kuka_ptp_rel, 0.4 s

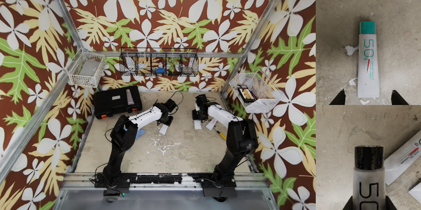R joints 10 102 73 -41 4 10, 394 -240 89, 33 0 -94, 0 -100 0, 33. L joints -43 120 98 -49 -5 -17, 360 -9 91, 29 -14 -95, -44 -90 0, 57. Camera -126 51 886, 63 -1 -78, 0 -100 1

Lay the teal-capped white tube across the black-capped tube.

R: GRIP(28.1)
L: PTP_REL {A1 0.84, A2 6.60, A3 1.28, A4 5.42, A5 0.20, A6 0.74}
L: GRIP(56.1)
